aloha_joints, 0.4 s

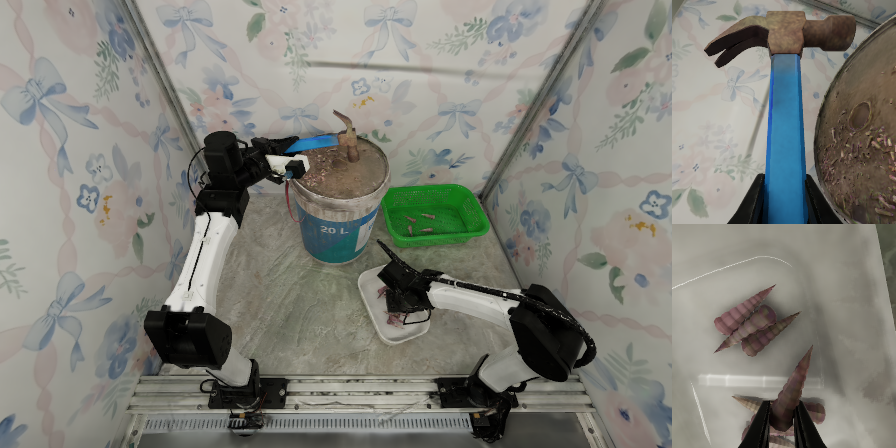R joints 44 89 50 -39 12 41, 236 -125 47, 28 -1 -96, 3 -100 2, 16. L joints -3 89 98 -9 41 75, 449 172 479, 71 -70 -1, -20 -19 -96, 25. Camera -119 78 884, 63 -1 -78, 0 -100 1
[-0.047, 1.559, 1.705, -0.154, 0.722, 1.301, 0.27, 0.767, 1.559, 0.879, -0.680, 0.203, 0.713, 0.18]

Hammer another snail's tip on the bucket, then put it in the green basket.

[-0.047, 1.559, 1.705, -0.154, 0.722, 1.301, 0.00, 0.767, 1.526, 0.898, -0.720, 0.201, 0.705, 0.00]
